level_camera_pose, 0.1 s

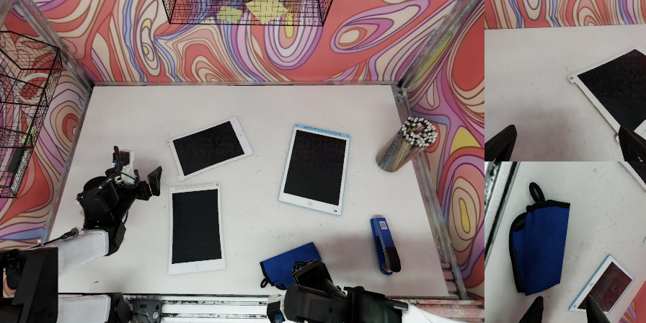R 127 701 39, -22 87 45, -40 -50 77, 39. L -299 730 320, 18 42 89, 98 -5 -17, 91. Camera 815, -2 91 42, 100 2 0
R532675260478587545460450577039 L425683330518542589598495483091

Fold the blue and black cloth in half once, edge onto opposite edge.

R532675259477587544460450577040
